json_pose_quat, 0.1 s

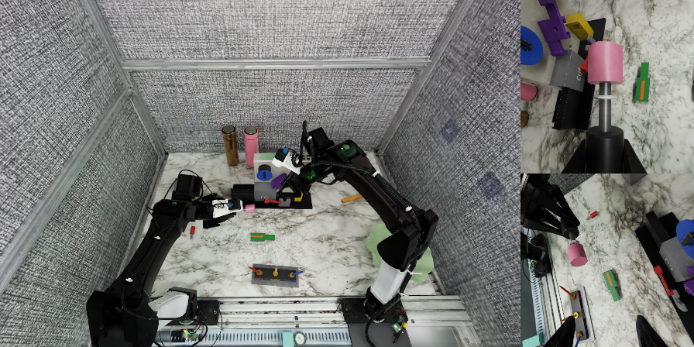R 310 -13 276, 0 69 -72, 87 -36 -34, 52. L 271 170 201, 35 -61 -71, -92 -12 -36, 30. Camera -118 64 887, 63 0 -78, -1 -100 -1
{"right": {"position": [0.310, -0.013, 0.276], "rotation": [0.320, -0.802, -0.468, -0.188], "gripper": 0.052}, "left": {"position": [0.271, 0.170, 0.201], "rotation": [0.097, 0.649, -0.657, 0.371], "gripper": 0.030}}

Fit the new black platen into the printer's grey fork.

{"right": {"position": [0.299, 0.023, 0.268], "rotation": [0.373, -0.732, -0.552, -0.144], "gripper": 0.053}, "left": {"gripper": 0.000}}
